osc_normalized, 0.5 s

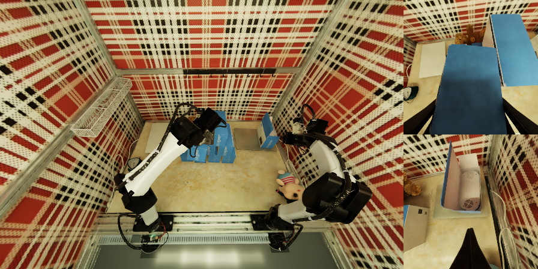R 399 -445 211, 68 2 -74, -12 -98 -14, 0. L 321 62 340, 65 -2 -76, -8 -100 -4, 83. Camera -50 53 799, 63 0 -77, -1 -100 -1

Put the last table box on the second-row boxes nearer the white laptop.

[0.000, 0.000, 0.000, 0.000, 0.000, 0.000, 1.00, 0.372, -0.009, -0.024, -0.024, -0.026, 0.021, -0.68]
